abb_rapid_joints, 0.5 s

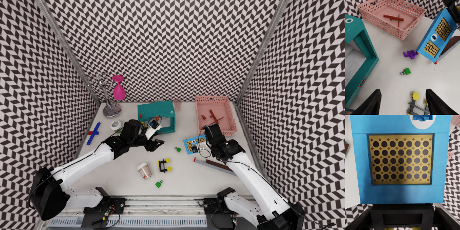R joints 24 59 55 -51 25 -89, 269 -262 200, 64 -17 -75, 76 32 57, 83. L joints -37 75 54 -15 19 9, 280 25 204, 42 -73 -55, -84 -54 7, 60. Camera -119 -55 878, 64 1 -77, 0 -100 -1
T_ROB_R: MoveAbsJ [24.2,58.7,55.2,-51.3,24.8,-89.4], vmax, fine, tool0;
T_ROB_R: g_MoveTo 82.6;
T_ROB_L: MoveAbsJ [-37.3,74.8,54.0,-14.5,18.7,8.8], vmax, fine, tool0;
T_ROB_L: g_MoveTo 60.3;

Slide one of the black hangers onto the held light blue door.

T_ROB_R: MoveAbsJ [-1.1,68.8,61.8,-58.2,3.8,-97.0], vmax, fine, tool0;
T_ROB_R: g_MoveTo 41.3;
T_ROB_L: MoveAbsJ [-45.9,67.2,38.0,6.8,-10.5,-3.0], vmax, fine, tool0;
T_ROB_L: g_MoveTo 67.0;
